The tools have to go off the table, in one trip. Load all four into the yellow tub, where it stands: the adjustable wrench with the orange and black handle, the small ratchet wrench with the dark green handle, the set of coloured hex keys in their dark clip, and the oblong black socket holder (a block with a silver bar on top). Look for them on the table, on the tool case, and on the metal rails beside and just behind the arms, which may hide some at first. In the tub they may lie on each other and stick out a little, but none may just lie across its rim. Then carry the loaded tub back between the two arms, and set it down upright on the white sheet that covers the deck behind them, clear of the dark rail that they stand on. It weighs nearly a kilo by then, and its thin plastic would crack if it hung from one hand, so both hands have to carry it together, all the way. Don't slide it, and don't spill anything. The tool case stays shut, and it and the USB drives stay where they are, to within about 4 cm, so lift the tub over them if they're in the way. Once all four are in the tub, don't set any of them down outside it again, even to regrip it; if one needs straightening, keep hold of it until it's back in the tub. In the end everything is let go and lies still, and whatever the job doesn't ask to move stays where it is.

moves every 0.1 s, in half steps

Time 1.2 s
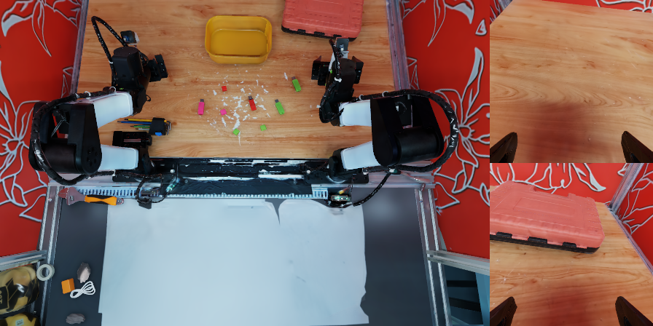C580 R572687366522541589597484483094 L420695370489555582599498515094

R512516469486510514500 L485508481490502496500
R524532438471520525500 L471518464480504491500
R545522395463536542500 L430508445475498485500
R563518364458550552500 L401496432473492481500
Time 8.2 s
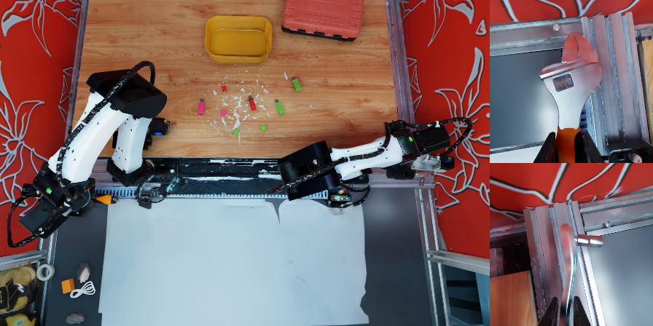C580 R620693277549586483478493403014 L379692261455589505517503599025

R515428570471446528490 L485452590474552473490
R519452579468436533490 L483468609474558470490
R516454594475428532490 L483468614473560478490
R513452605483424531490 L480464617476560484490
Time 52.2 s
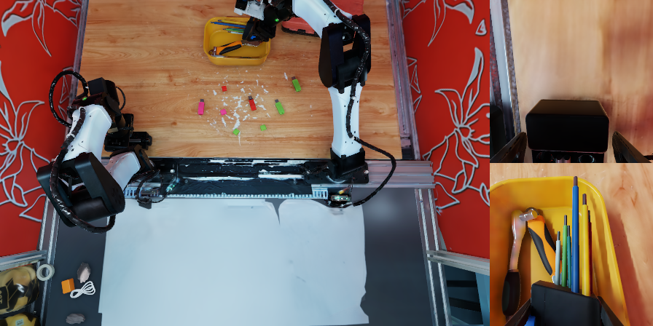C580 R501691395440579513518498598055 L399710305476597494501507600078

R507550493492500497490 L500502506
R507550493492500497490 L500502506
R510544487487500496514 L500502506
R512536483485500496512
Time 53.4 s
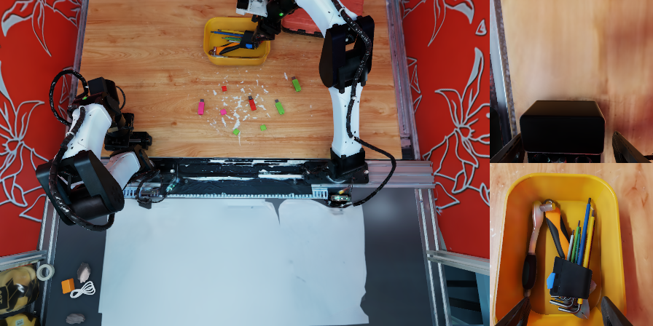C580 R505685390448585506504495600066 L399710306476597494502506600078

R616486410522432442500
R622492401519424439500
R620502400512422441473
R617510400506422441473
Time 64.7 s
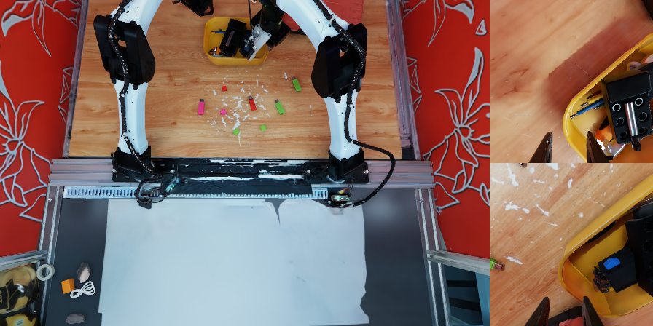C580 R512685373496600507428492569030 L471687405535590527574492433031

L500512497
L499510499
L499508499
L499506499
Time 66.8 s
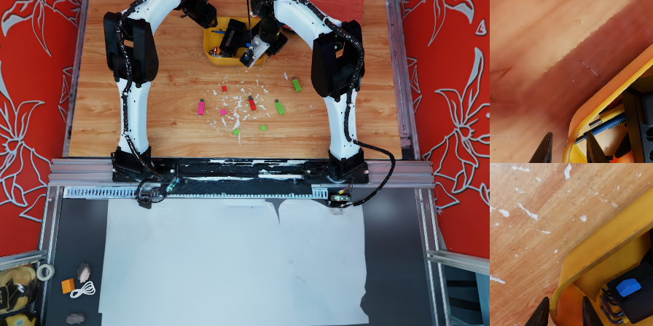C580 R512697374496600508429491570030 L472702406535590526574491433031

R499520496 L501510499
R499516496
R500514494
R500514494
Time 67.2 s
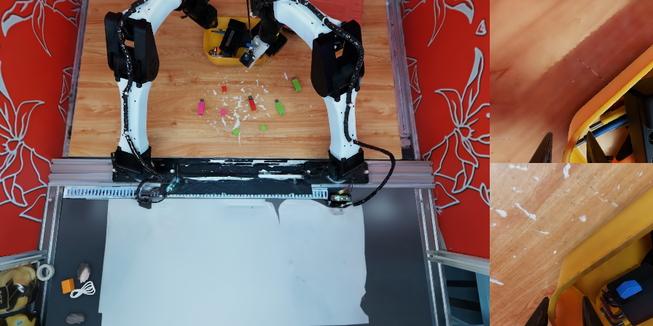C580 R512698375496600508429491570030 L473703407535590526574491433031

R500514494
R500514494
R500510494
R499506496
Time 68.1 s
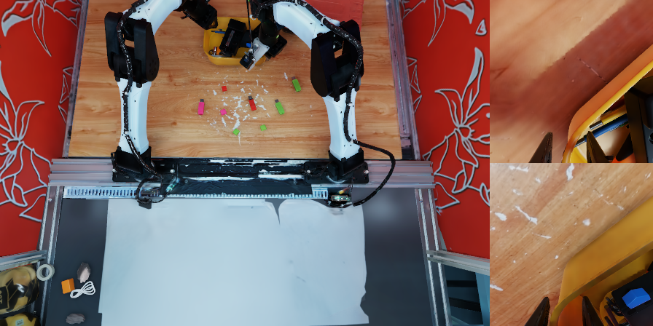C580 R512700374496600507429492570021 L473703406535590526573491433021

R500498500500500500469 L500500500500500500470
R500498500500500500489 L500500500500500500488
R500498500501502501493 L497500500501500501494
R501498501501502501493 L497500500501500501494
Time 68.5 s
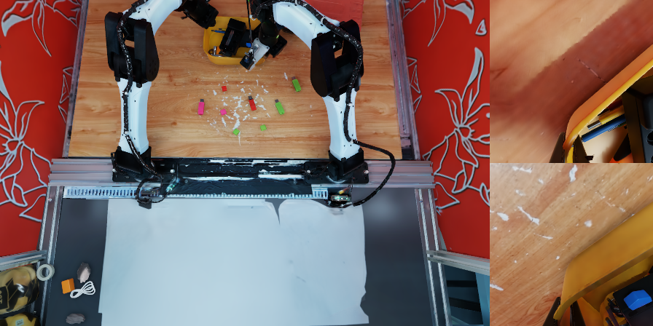C580 R512700374496600507428492569008 L473703406535590526574490433007

R500498500501502501493 L497500500501500501494
R504488493499502499493 L496492493497500503494
R510478485494502497493 L493484484493500504494
R509454483493502496493 L492458483493500504494
R510430482493502496493 L493432482493500504494
R509410486497504497493 L496410487497500503494
R507400496506506497493 L499394499506500500494
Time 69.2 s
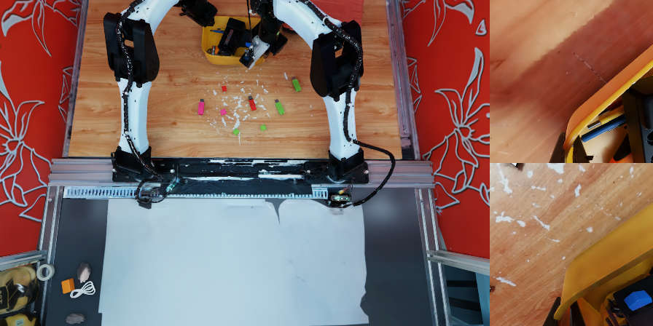C580 R512694371495600502427495569008 L472698404533592522574489434007

R503410486513510499493 L506400492514500497494
R500420472517512500493 L512406480520502495494
R501424438517516500493 L512412446520502495494
R503416417521518502493 L514400425521500496494
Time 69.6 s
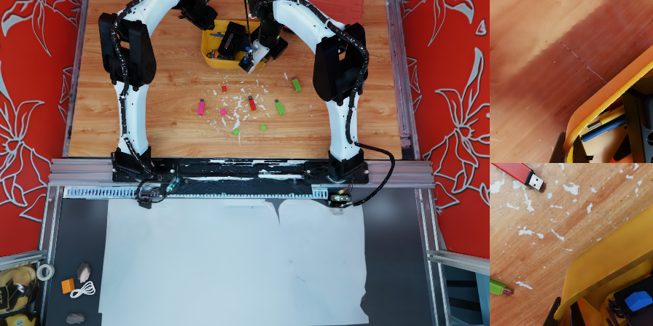C580 R512693365496600500428498570007 L473697399534592519573487433007

R503416405525518503493 L513398412524500496494
R503426405525520503493 L513406412524500496494
R501442407525520503493 L511424411524500496494
R498456407523520503493 L508442411521498496494
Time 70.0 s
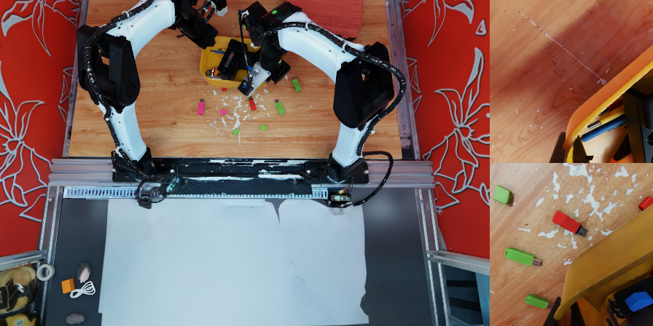C580 R512688342497600501431497572007 L474692377535592519571488430007

R499464404520520503493 L507452410518498496494
R500464402520520503493 L510454410518498496494
R500466405520522503493 L510454410518498496494
R500466402520522506493 L508454408517498497494
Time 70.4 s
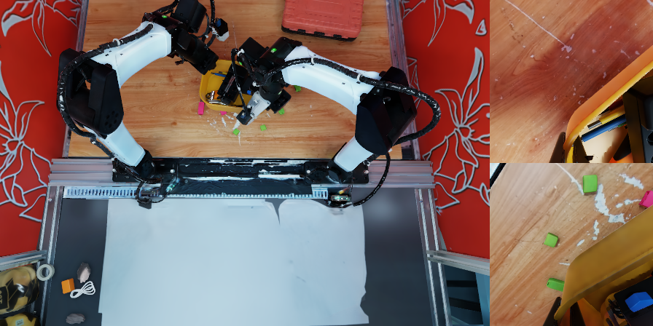C580 R512688321498600502433497574007 L475692357536592519568488428007

R500468402518524505493 L507458407517496497494
R500472400518524505493 L507462407514496497494
R503474397515524504493 L506468405513494496494
R504474395514526503493 L506470405511494497494
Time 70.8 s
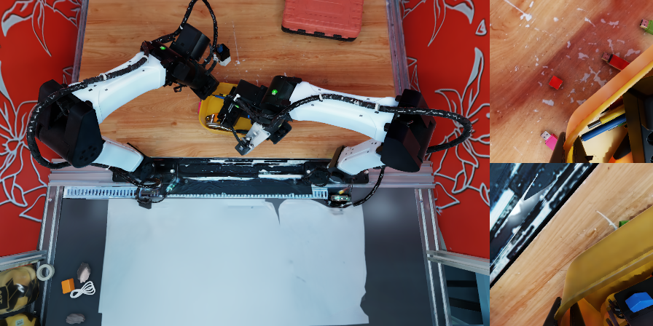C580 R512688300499600505435496576007 L476691337536591519566489425007

R507474395513526502493 L503474402511492497494
R509474397513526502493 L499476401510490499494
R506476397513526504493 L493480398507490502494
R503478397511528506493 L490484398506488503494
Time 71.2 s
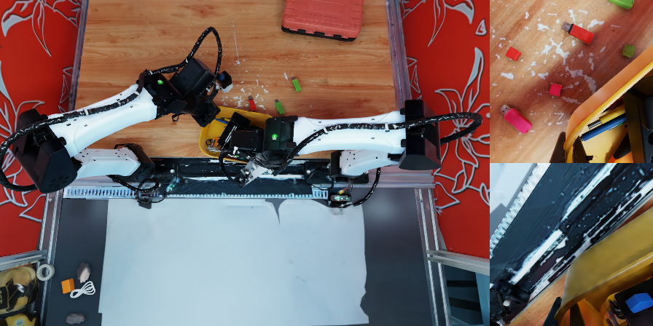C580 R512688279501600506437496578007 L478690318537591519563490423007

R501478395513528507493 L489486399506486503494
R500478397511526509493 L489488402507486502494
R497480397510526507493 L486488405507484502494
R493478395510526507493 L484488406507484502494
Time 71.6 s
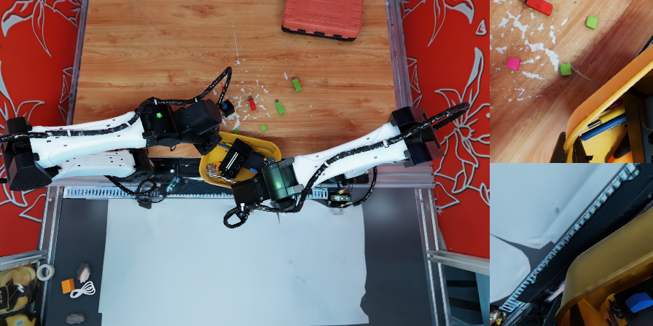C580 R512689259500600509439493579007 L479690298537591519561492421007

R492474394508526506493 L486488405506484500494
R493474392507526507493 L489488405506484497494
R493474392507524507493 L491488405506486497494
R494474394507524507493 L494488405504486496494
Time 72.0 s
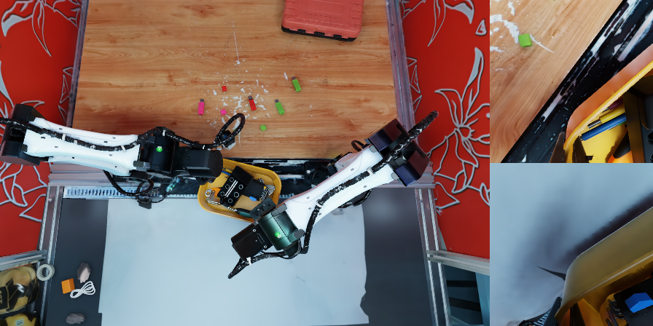C580 R511690238500599510441492580007 L479691278538590519558492419007

R496474392506524506493 L499488404504488496494
R497472394506524506493 L503484402504490496494
R497472394506522506493 L504484401503490494494
R497476394506522506493 L507486398503492494494
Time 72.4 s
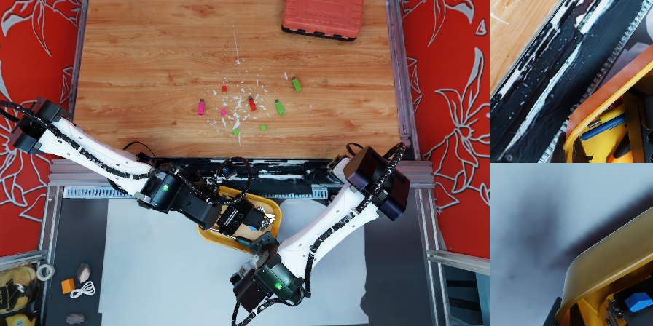C580 R510691217500599511444491582007 L480693259539590518555493417007

R497480405506520506493 L508490408503494492494
R500482417506518506493 L510492415502494493494
R499478442504512504493 L508490439502498493494
R499472456501508504493 L508486456501500496494
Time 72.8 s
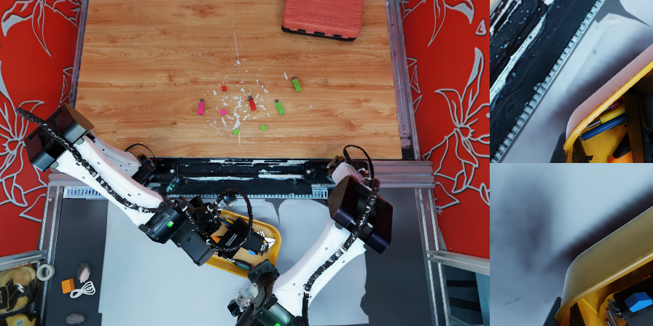C580 R509695202500599511446491584007 L480696244539590517553493416007

R502468482501508504493 L506480480
R503464494501506504493 L507476493503498494494
R504464501501506504493 L506476500503498494494
R503464503501506504493 L506476500503498494494
R503464503503506503493 L506476500503498494494
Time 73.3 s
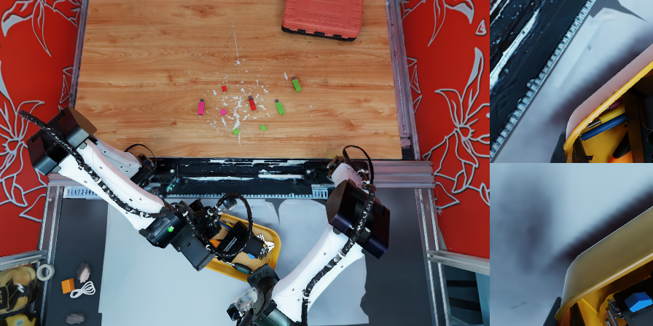C580 R509695200500599510447491584007 L480696243539591517553493416007

R503462503501506504493 L506476500503498494494
R503466503503506506493 L504478501
R500476506503506506493 L503486506
R497482508503506506493 L501492507
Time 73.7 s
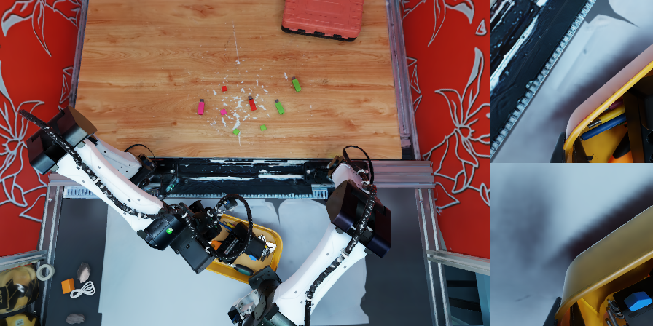C580 R510692200500599511447491584007 L481694242541590517553492416007

R496486507501506504493 L500494506
R496486504500504506493 L499496504
R494488503500504506493
R493488501499504504493
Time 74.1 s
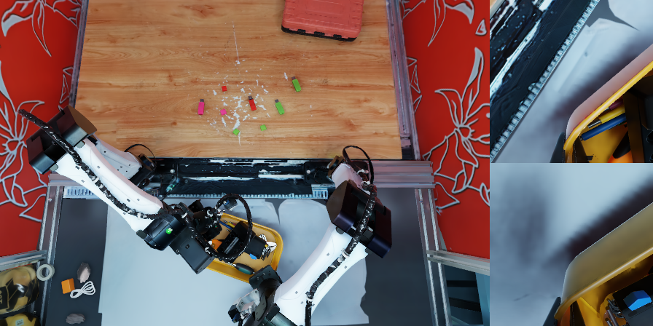C580 R510692200500599513448489585007 L481693243541589519553493416007

R496488501
R497490500
R497492500
R497494500
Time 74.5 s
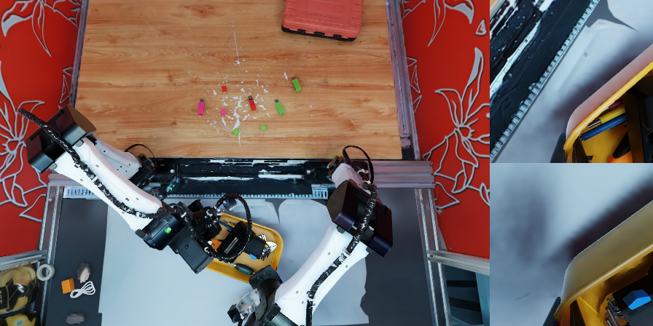C580 R510691201499599512449489585008 L481693243542589518553492416007

R497496500
R497496500
R497496500
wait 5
R494502494497500503493 L504506496
R492506491496500504493 L507508493497500497494
R490514490496498504493 L509516492
R489522489494498506493 L509524492
R490532490496498504493 L507534496
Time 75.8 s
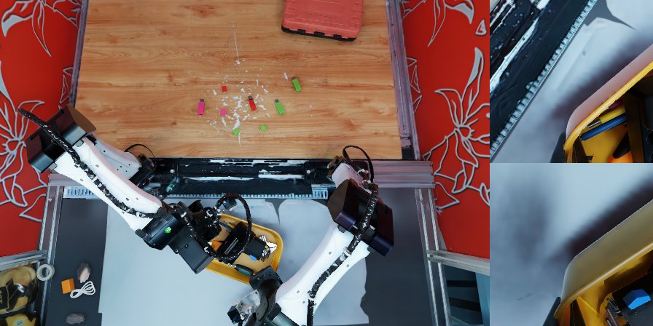C580 R510691200499599511449490585008 L481693242542589517553491416007

R492542491 L507542496
R490546493 L507544499
R489548494 L506544500
R487550496 L504542501
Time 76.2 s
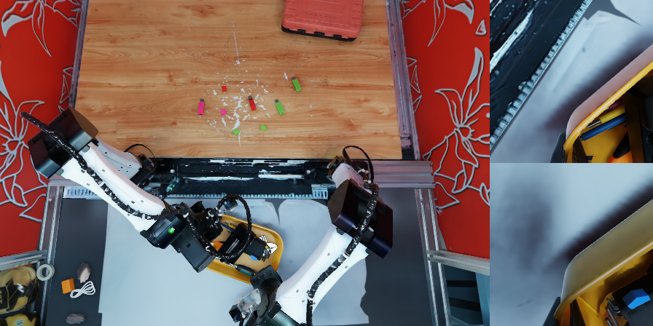C580 R510695199499600509449491585008 L482698241542589516554489416007

R487552498 L503542503
R487550498 L503540503
R489550500 L501538504
R491544506504500501493 L498534510506502503494
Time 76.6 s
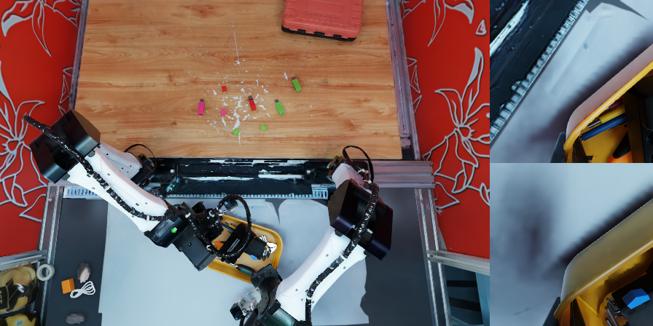C580 R510698199499600509448492585008 L482701241543589515554488416007

R493542510507500502493 L494530514510502504494
R493538510508500500493 L494526514510502504494
R493536510508500500493 L493524513510502504494
R493536510508500500493 L493524515510502504494
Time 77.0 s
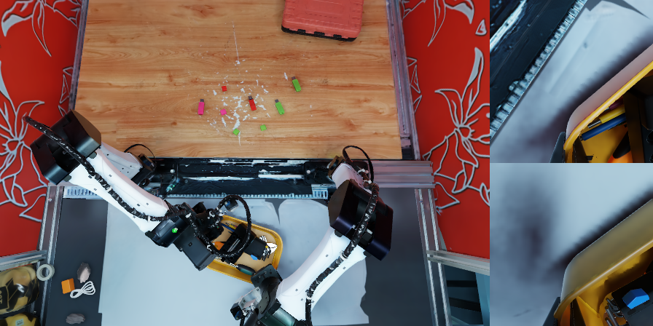C580 R511698199498600508448492585008 L482702241543589515554488417007

R491536511508500500493 L493522515510502504494
R491536511508500500493 L493522515510502504494
R491536511508500500493 L493522515510502504494
R491534511508500500493 L493520515510502504494
R493532513508500500493 L493520515510502504494
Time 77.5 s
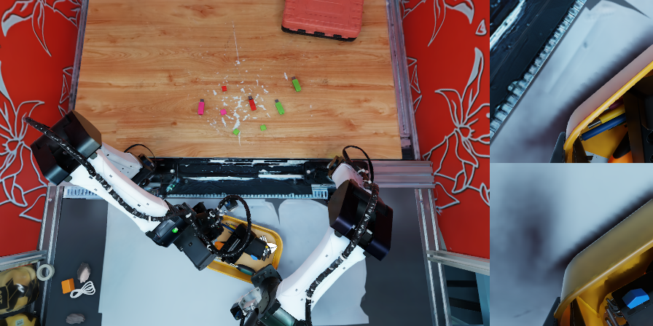C580 R511699199499600508448492585008 L482702241543589515554488417007

R494532511508500500493 L493520515508502506494
R494530511508500500493 L493520515508500506494
R494530511507500499493 L491520514510500504494
R496528513507498499493 L491518514510502504494
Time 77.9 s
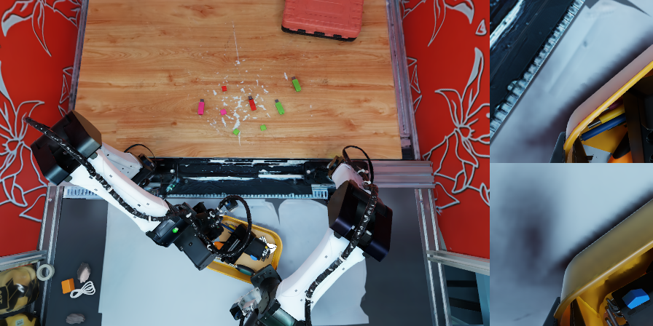C580 R510699199498600508449492586008 L482702241542590514553488416007

R498526513507498499493 L493518515508500503494
R498522513507498499493 L494518517508500503494
R498520513506498497493 L496516515510500502494
R500520511506498497493 L496516515510500502494
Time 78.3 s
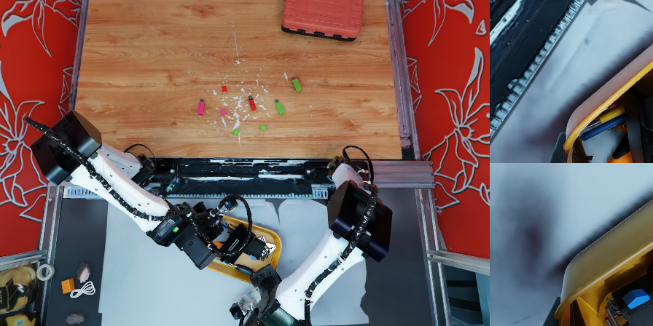C580 R510700199497600508449491586008 L481703241541590514554488416007

R500520511507498496493 L496516515510500502494
R501520513507498496493 L496516515511500500494
R501518513507498496493 L497516517511500500494
R501518513507498496493 L497516517511500500494
R501518513507498496493 L497516517511500500494
R501518513507498496493 L497516517511500500494
R501518513507498496493 L497516517511500500494
R501516513507498496493 L497516517511500500494
R501516513507498496493 L498516516511500500494
R501516513507498496493 L497516517511500500494
R501516513507498496493 L498514516511500500494
R501516513507498496493 L498514516511500500494
R501516513507498496493 L498514516511500500494
R499512504503500500493 L494510508506500503494
R493506496499504501493 L493504501499498504494
R494508497499504501526 L493504501499498504526
R494508497499504501526 L493504501500500503526
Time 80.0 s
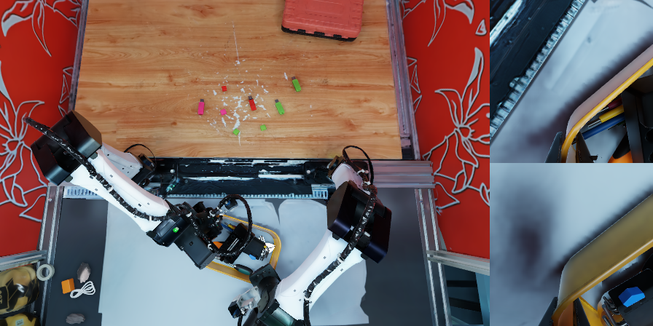C580 R508701200494599511453487588023 L481703241540591514554490416022

R500506494497500500519 L494504500500500503519
R517498480492490491500
R520496480492486491500 L500500494
R520496480492484491500 L502500493
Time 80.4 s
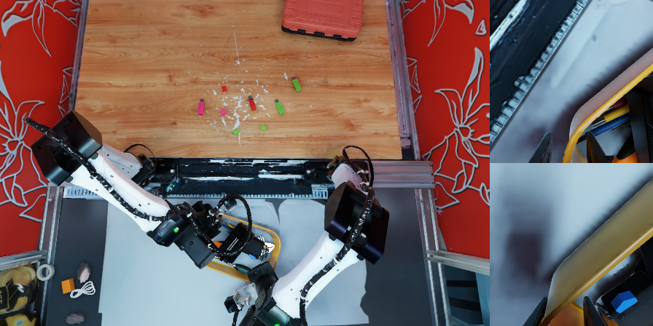C580 R506702201492599512458485589032 L480704242539591515554491416031

R527484490496486487500 L496490499499498501500
R533474502502488484500 L489482503501498504500
R534444506503492483500 L483454505
R531416503502494484500 L480424503503498503500
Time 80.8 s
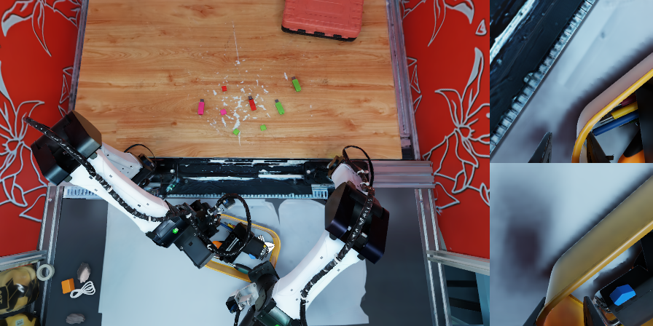C580 R508700202495599515455485588033 L478702243536592518555495417031

R525388498500494489500 L485392496499498499500
R524374496497494491500 L485378493
R520388489492492494500 L493394490496500493500
R517406483489490497500 L499416490497502491500
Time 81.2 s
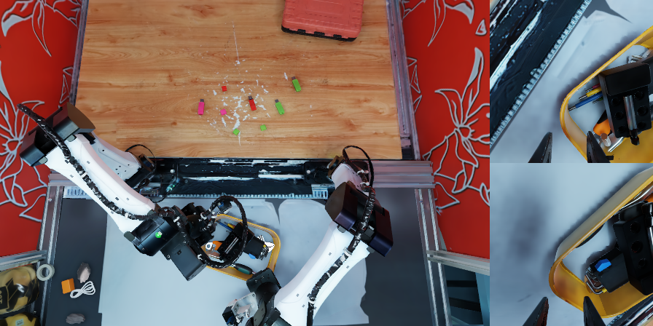C580 R507687200495599514454485588033 L477687240538591515555491417031

R519436488490490496500 L500448497499502493500
R520454489490492496500 L501468501
R521466490493492496500 L503476503
R521470490490494496500 L506476500497500494500
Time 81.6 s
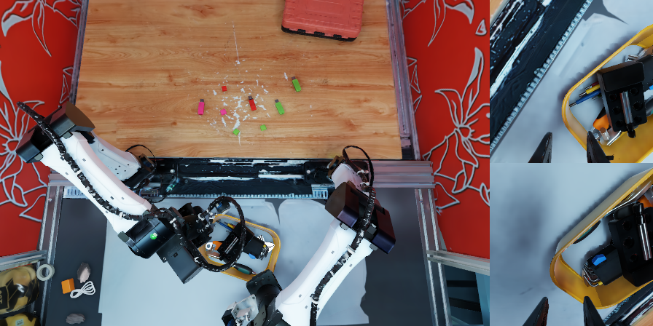C580 R507683200495599514453485587033 L476684240538591516554492416031

R519470488490494496500 L506476497496500493500
R517470486489494497500 L507476496496500493500
R516470487490494498500 L507478496496500493500
R511474489490496498500 L507484496497500494500
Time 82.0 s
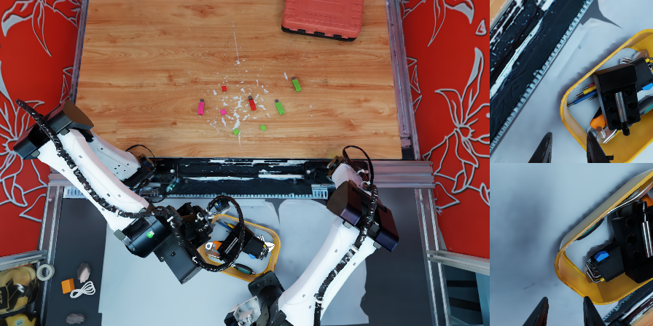C580 R508681199496599512452487587033 L477682240540591515554490416031

R507484493494498500500 L504494499
R503496497
R500504500
R500506500
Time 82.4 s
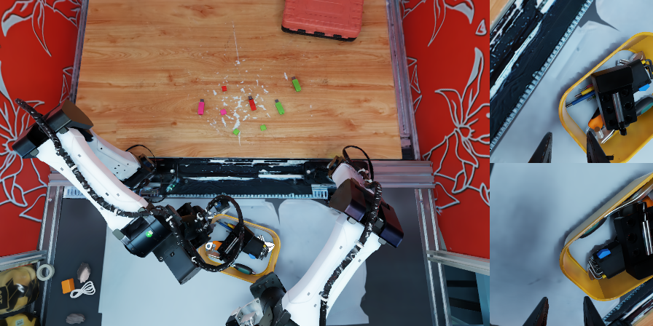C580 R509678199496600509451490586033 L477681240541590515554489416031

R500506500
R499506501
R499506501
R499506501
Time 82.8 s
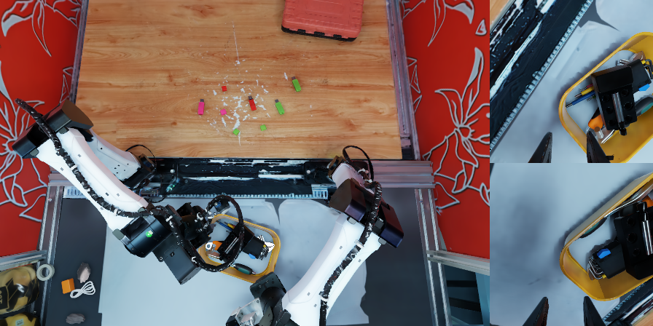C580 R509678199496600509451490586033 L477681240541590515554489416031

R499506501
R499506501
R499506501
R499504501
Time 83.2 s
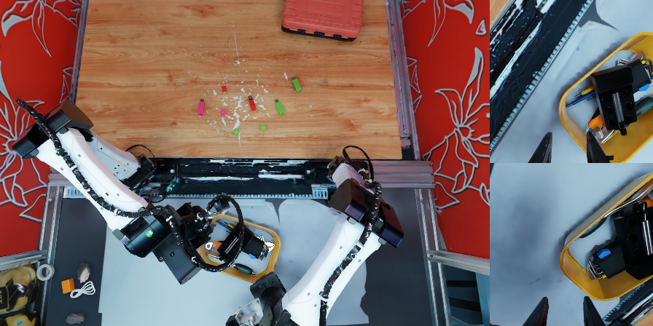C580 R509678199496600509451490586033 L477681240541590515554489416031

R499504501
R500504500
R499504501
R500504500
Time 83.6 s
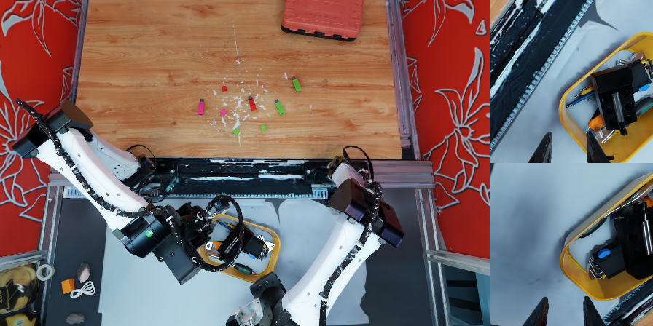C580 R509678198496600509451490586033 L477681240541590515554489416031

R500504500
R499504501
R499504501
R500504500
done
